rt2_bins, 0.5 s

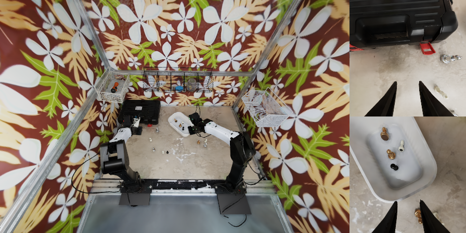R 384 -82 97, 41 13 -90, 32 -95 1, 45. L 390 354 87, 54 -6 -84, -11 -99 0, 45. Camera -116 66 895, 63 -1 -78, 0 -100 1

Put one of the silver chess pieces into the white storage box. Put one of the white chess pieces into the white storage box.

0 85 88 126 127 130 109 127 104 90 131 129 133 123 128
